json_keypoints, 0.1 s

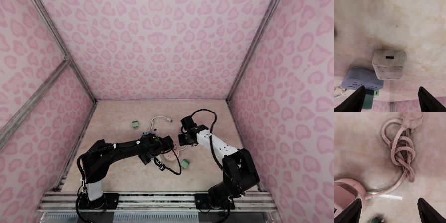R 313 -181 87, 34 6 -94, 17 -98 0, 77. L 233 56 69, 29 29 -91, -71 70 0, 77. Camera -114 -64 891, 64 1 -77, 0 -100 -1
{"right": {"points": [272.5, -187.9, 200.2, 304.7, -133.4, 87.3, 321.7, -229.1, 87.7]}, "left": {"points": [198.3, 22.0, 178.7, 198.6, 90.5, 68.9, 267.4, 22.3, 69.3]}}

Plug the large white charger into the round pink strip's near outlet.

{"right": {"points": [272.4, -187.9, 200.4, 304.7, -133.3, 87.5, 321.7, -229.2, 88.0]}, "left": {"points": [202.0, 20.0, 156.1, 202.1, 89.6, 47.0, 270.3, 20.1, 46.1]}}
